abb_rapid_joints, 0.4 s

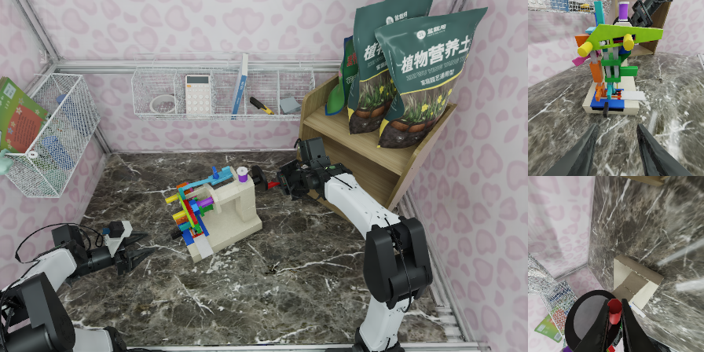R joints 18 102 84 -28 -23 81, 440 -93 177, 47 57 -68, -61 -35 -71, 16. L joints 29 80 37 -35 71 78, 272 270 130, 51 -80 -30, -84 -54 -1, 49. Camera -122 -55 879, 64 0 -77, -1 -100 -1
T_ROB_R: MoveAbsJ [17.5,102.4,83.6,-28.5,-23.3,80.7], vmax, fine, tool0;
T_ROB_R: g_MoveTo 15.6;
T_ROB_L: MoveAbsJ [28.8,79.6,37.3,-34.8,71.4,77.5], vmax, fine, tool0;
T_ROB_L: g_MoveTo 49.3;

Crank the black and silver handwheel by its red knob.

T_ROB_R: MoveAbsJ [17.5,102.6,83.6,-28.3,-23.4,80.7], vmax, fine, tool0;
T_ROB_R: g_MoveTo 9.0;
T_ROB_L: g_MoveTo 49.9;
